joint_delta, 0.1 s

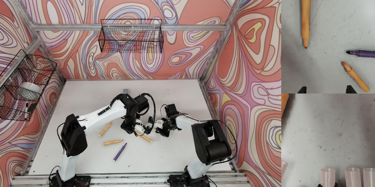R joints 13 95 45 -24 -25 -56, 283 -164 15, 14 47 -87, 96 -30 0, 14. L joints -52 118 107 -80 0 66, 245 -5 120, -2 1 -100, -89 46 2, 42. Camera -120 -54 878, 63 -1 -77, -1 -100 0

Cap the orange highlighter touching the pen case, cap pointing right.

R499495514476501499486 L500500499500500500501
